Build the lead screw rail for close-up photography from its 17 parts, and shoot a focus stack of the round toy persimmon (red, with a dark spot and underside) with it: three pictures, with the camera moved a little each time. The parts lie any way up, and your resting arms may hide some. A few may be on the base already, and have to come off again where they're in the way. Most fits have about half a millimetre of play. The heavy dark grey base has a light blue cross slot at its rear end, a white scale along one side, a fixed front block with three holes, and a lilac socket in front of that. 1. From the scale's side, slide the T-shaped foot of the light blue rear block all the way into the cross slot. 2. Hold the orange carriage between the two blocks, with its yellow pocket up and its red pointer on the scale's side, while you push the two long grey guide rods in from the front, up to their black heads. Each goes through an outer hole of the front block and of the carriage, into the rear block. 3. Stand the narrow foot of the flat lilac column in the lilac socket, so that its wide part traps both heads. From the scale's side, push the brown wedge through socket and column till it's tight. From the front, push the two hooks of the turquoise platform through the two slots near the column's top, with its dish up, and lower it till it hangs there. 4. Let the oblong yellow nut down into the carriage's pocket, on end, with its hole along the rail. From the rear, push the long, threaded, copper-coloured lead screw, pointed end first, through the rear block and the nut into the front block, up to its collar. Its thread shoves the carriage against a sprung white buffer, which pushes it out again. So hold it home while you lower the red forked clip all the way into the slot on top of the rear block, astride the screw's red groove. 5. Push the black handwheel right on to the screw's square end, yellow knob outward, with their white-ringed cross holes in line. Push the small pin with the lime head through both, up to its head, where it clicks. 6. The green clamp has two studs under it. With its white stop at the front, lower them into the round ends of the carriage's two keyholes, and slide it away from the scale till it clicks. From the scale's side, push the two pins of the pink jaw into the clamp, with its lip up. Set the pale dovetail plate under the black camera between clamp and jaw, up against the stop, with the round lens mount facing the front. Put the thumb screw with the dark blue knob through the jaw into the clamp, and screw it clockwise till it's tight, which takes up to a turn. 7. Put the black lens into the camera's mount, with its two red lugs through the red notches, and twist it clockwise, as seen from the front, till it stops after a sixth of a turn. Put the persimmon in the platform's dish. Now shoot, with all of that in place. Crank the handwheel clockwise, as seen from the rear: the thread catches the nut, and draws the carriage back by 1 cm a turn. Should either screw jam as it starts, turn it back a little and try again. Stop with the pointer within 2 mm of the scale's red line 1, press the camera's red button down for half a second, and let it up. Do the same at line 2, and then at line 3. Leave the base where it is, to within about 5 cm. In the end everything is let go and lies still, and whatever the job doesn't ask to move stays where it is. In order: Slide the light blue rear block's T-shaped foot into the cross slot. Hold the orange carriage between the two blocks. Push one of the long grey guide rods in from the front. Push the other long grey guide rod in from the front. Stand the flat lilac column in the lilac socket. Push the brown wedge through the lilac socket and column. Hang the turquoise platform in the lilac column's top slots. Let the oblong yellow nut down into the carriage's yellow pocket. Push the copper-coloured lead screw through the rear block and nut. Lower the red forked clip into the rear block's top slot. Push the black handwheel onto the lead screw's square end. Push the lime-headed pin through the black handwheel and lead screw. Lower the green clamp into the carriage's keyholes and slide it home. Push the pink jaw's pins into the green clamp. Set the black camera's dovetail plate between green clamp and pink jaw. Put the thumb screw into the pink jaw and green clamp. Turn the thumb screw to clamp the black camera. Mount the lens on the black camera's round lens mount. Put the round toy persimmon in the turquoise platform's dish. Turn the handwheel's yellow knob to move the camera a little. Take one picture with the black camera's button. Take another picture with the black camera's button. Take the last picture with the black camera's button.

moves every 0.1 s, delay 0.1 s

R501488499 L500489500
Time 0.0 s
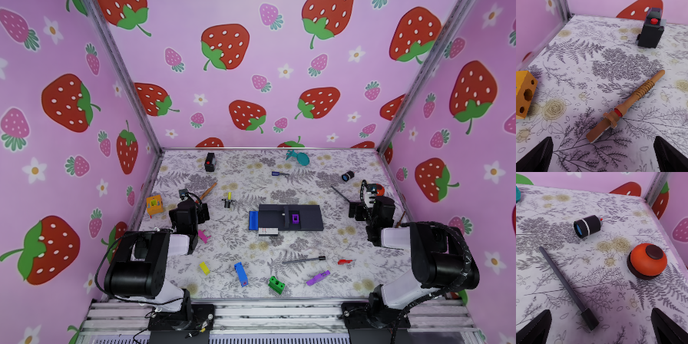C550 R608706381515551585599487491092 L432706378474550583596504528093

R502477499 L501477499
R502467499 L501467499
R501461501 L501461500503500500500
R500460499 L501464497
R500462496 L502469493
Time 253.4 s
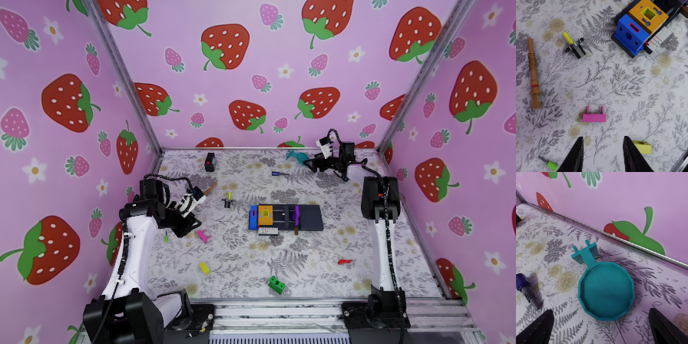C550 R563710444431543559571526565088 L449680347542581540569500428036

R502505504 L506495488509510493500
R502505504 L506495489508509493500
R502505504 L510495491507508494500
R502505504 L513495493505507494500
R502505504 L513495494504506495500
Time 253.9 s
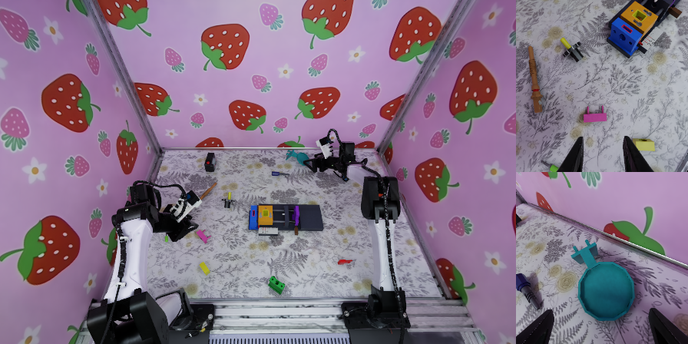C550 R563710444431543559571526565088 L448679345547578542565502424036

R501505504 L512495494504505495500
R501505503 L510495495503504496500
R501505502 L510495495503503496500
R501504501 L510496495503503496500
R501502500 L508496495503503496500
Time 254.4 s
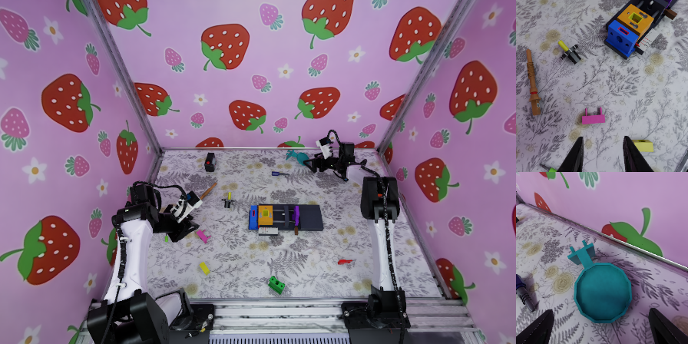C550 R563711445432542560572524565088 L449679345548577542564502423036

L506498497502502497500
L503499499
hold
R500502499
R500502499
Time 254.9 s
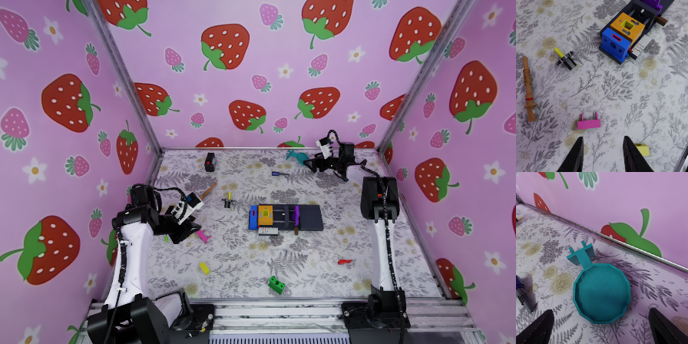C550 R563711445432541560572524565088 L451678344552575542563501422036

hold
R500502499
R499502499
R499502499
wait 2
R499503500498499500500
R497506502
R496505503497500500500
R495501505
R494496507
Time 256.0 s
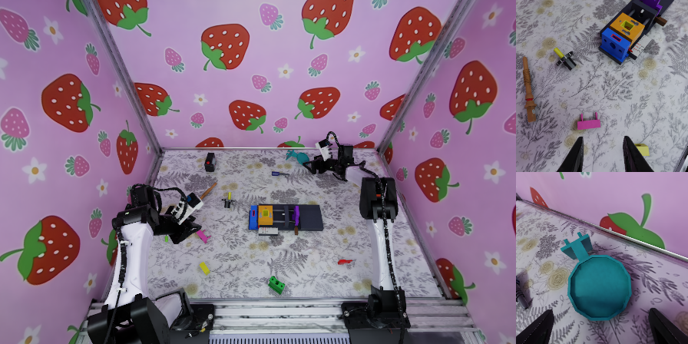C550 R564715445432544559572527564088 L451678344552575542563501422036

R493492508
R491493508
R489495507
R490495507
R490495507
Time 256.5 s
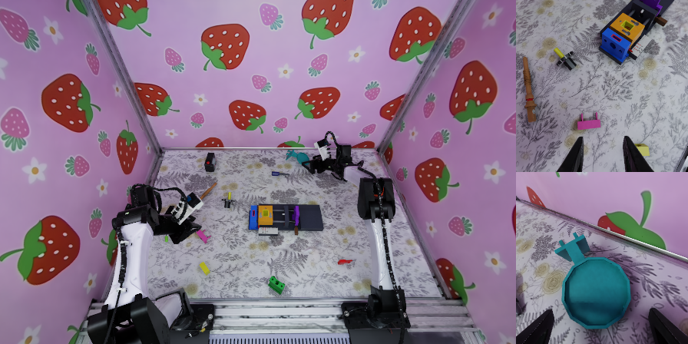C550 R562716447432544559572526564088 L451678344552574542563501422036

R490494508
R491493507
R491494507
R490495507
R491495507
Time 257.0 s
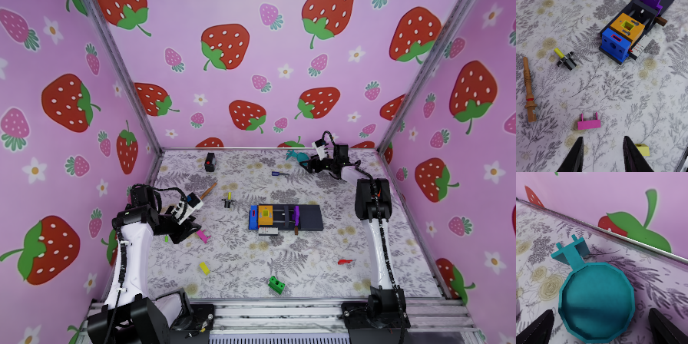C550 R560717449432544559572526564088 L451678344551574542563501422036

R490496507
R490497507
R491498506
R492496504
R494496502500499500500
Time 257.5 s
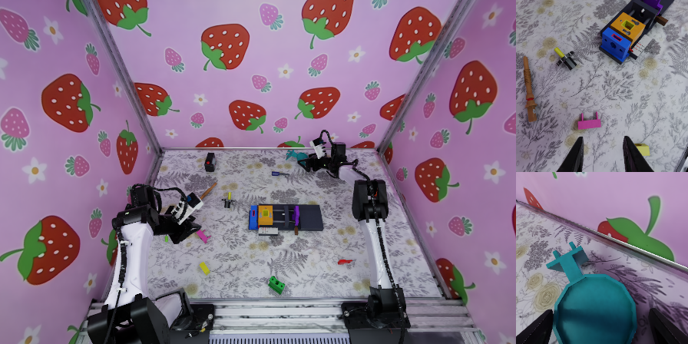C550 R558717451432543560572525564088 L451678344551575542563501422036

R495496502
R495496502
R495495501
R495496501
R495496500
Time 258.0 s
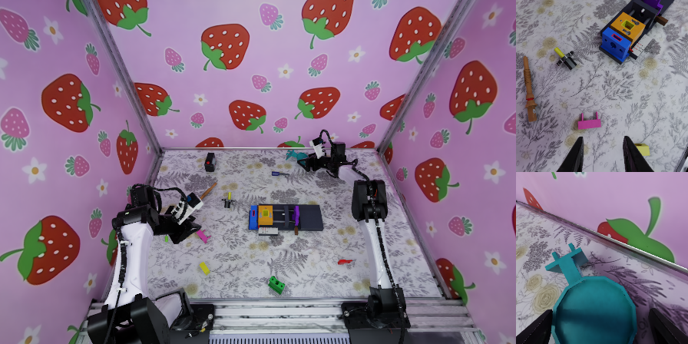C550 R558717451432543559572525564088 L451678344551575542563501422036

R496496501
R497496500
R498496501
R500497501
R500497501
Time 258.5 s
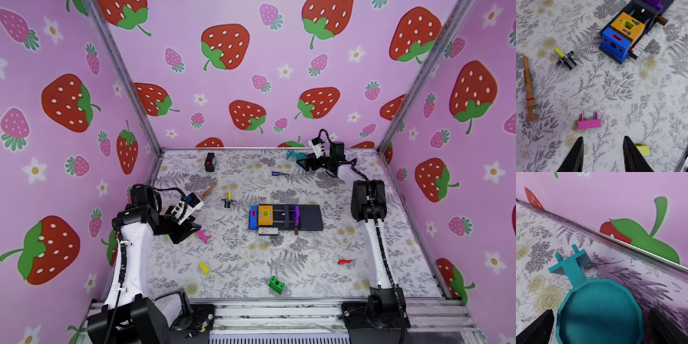C550 R557717451432543559572526565088 L451678344551575542563501422036

R501497501
R500498501
R500498501
R500498501
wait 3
R500499500500500501460
R501499500500500501460
R501499500500500500460
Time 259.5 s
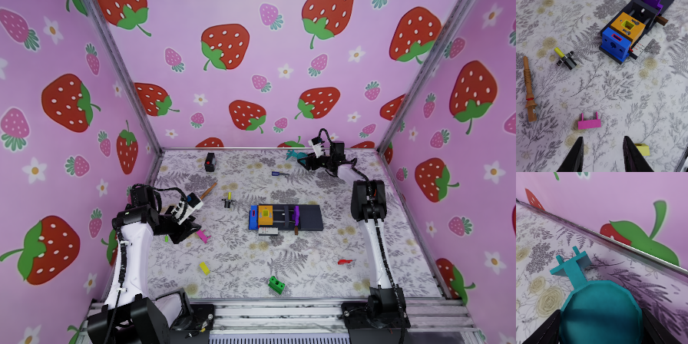C550 R557716451432543559572526565072 L451678344551575542563501422036

R500499500500500500460
R500499500501500500460
hold
hold
hold
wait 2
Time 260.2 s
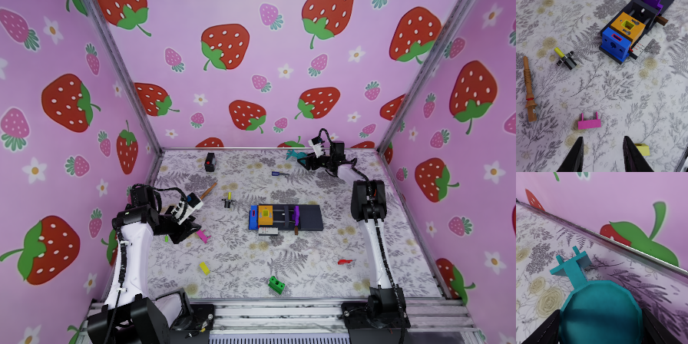C550 R557716452432543559572525565072 L451678344551575542563501422036

hold
hold
R500486500
R500472500501499500490
R510462491500500497490
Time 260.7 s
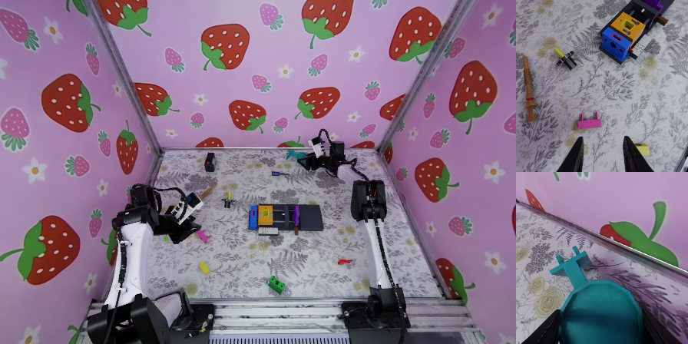C550 R557716452432542559572525565072 L451678344551575542563501422036

R520451483499500494490
R523441468499498490490
R525433460502496486490
R524442456502496486490
R521455456502496487490
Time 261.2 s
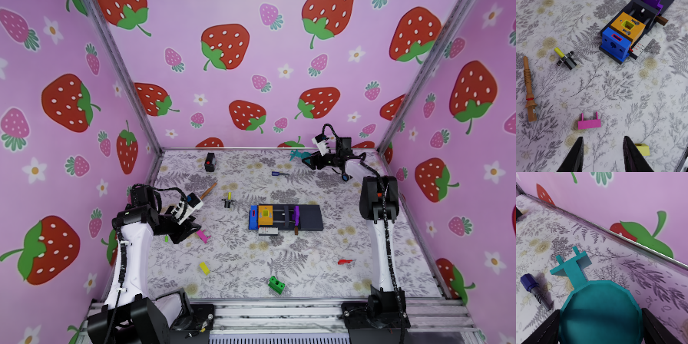C550 R561701439434551555572521567072 L451678344551575542563501422036

R517471457500496488490
R515483455498496488490
R514485454498495488490
R515482454499495489490
R514479454500495490490
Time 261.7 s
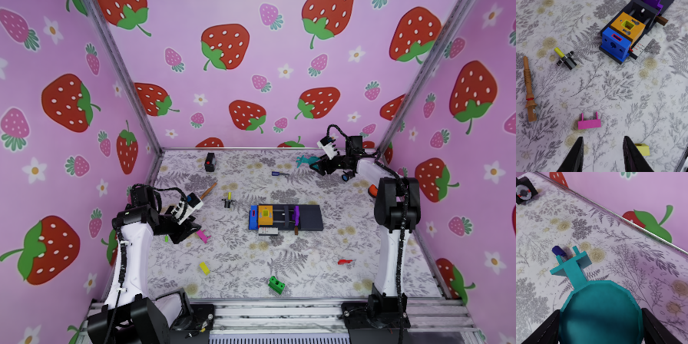C550 R565695422437560550569514571072 L451678344551575542563501422036

R514480453500495490490
R512483453500495491490
R511487452499495491490
R511491451498495491490
R510492451498495491490
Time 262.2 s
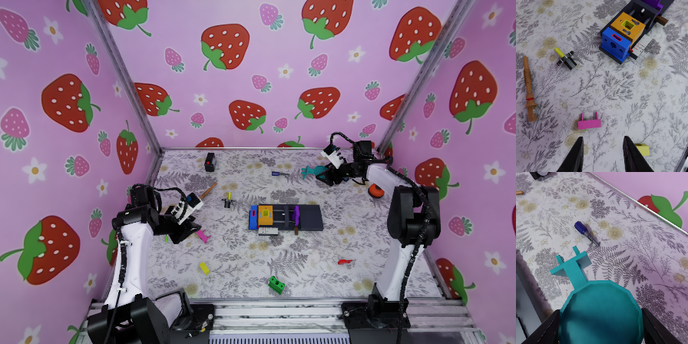C550 R568692405440566545565508575072 L451678344551575542563501422036

R509494450498494492490
R509496450498494492490
R508498450498494493490
R505501450498494493490
R502503450498493493490
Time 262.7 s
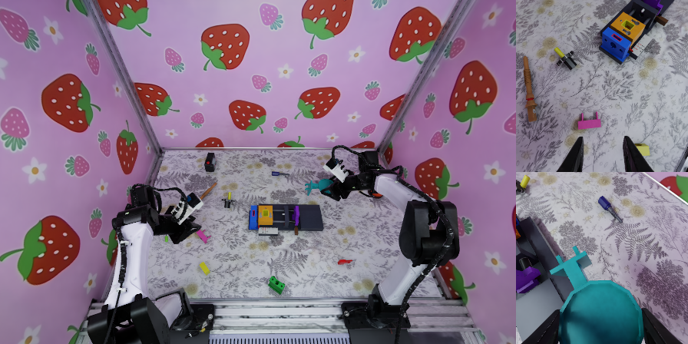C550 R569692387443572539560504580072 L451678344551575542563501422036

R500504451498493493490
R500501464498494495490
R499503468498495495490
R497505471499495496490
R496507469499495496490
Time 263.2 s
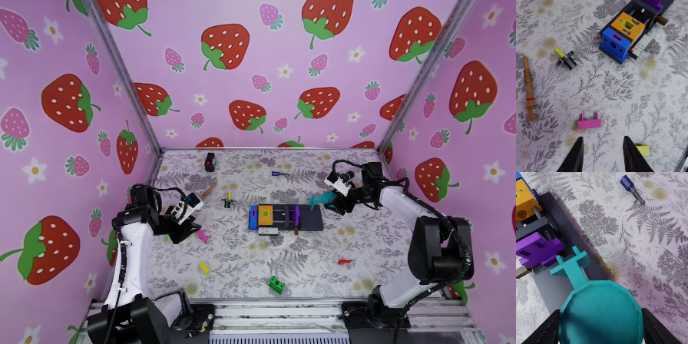C550 R570695374445576535556503583072 L451678344551575542563501422036

R496504473500495496490
R497499483501496497490
R494498490501498498490
R492498494
R491498494
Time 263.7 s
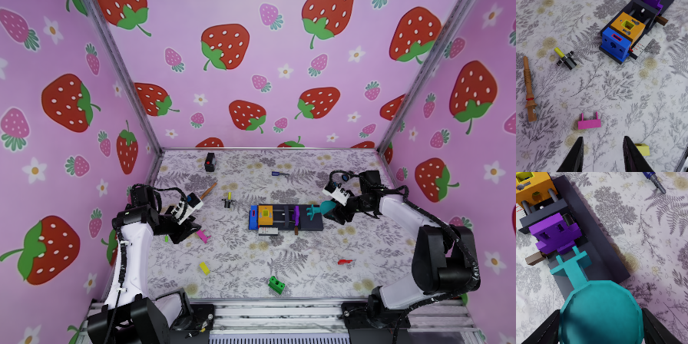C550 R567698367445577532552501585072 L451678344551575542563501422036

R491497495
R492496496499501500490
R493496496
R496495497
R498495498
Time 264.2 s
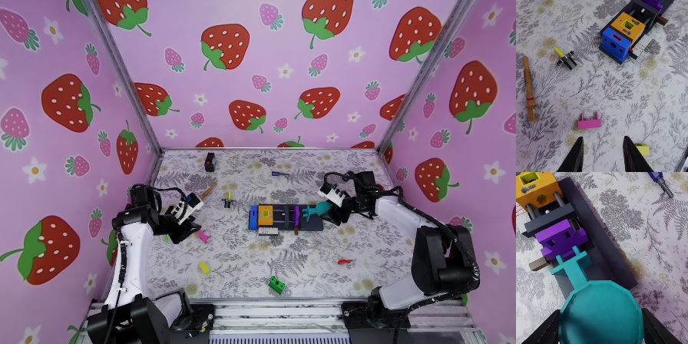C550 R564698367445577532552501585072 L451678344551575542563501422036

R500495498
R500495498
R500495497
R499495497
R499495497
R500495498
R500495498
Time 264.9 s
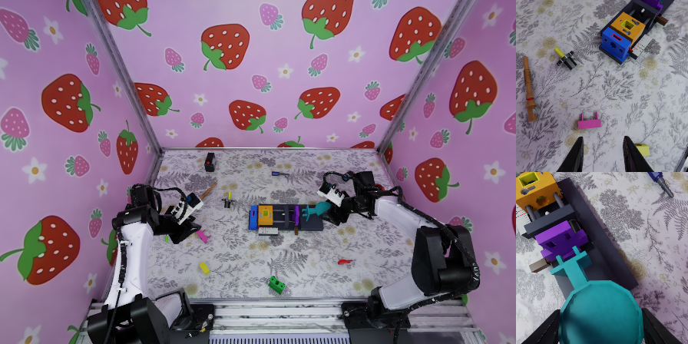C550 R564698367445577532553502585072 L451678344551575542563501422036

R500496499
R500496500
R500497501
R500498501
hold
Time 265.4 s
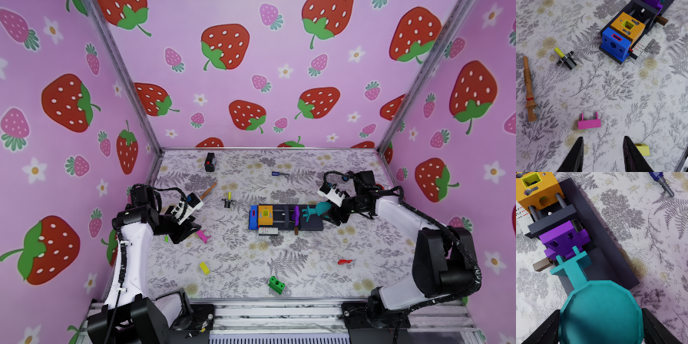C550 R564697367446578532553502585072 L451678344551575542563501422036

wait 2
R497500501
R494500501
R493500501
R492499502501501499490
R492499504
R492499505
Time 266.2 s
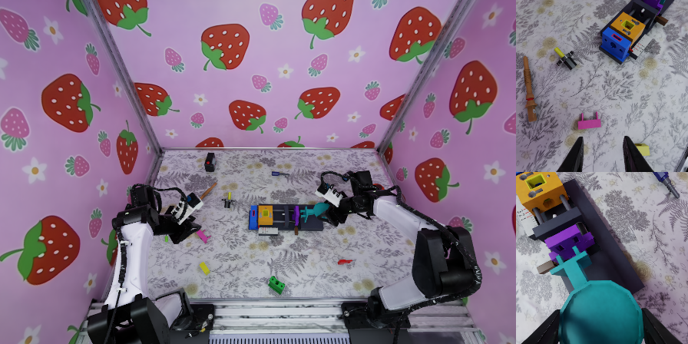C550 R561697366446578530552503585072 L451678344551575542563501422036

R495498506
R499498506502502500490
R500498506
R500499505
R500498505
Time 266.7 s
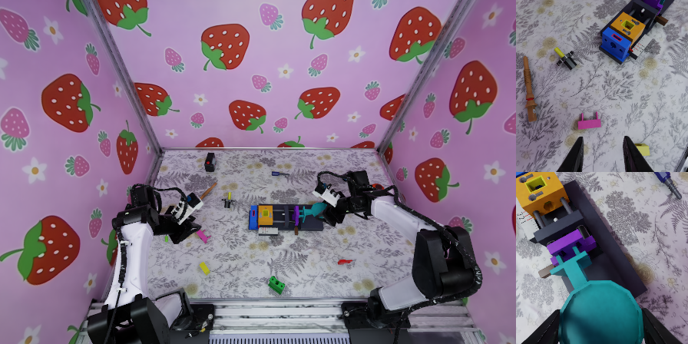C550 R560697366447579531553503585072 L451678344551575542563501422036

R500499505
R500499504
R500499503
hold
hold
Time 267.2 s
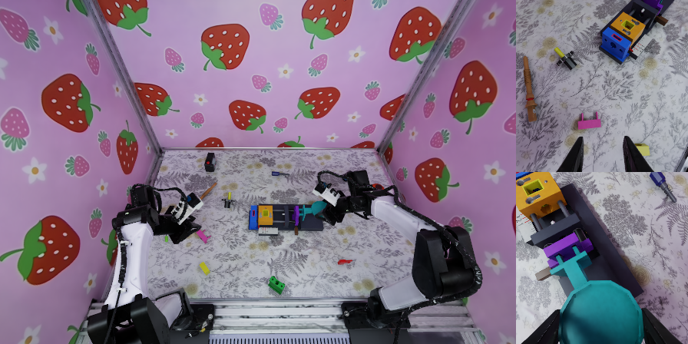C550 R560697367447578533553501585072 L451678344551575542563501422036

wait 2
R499500500
R499498501
R498499501
R498500500
R497503498
R497503497
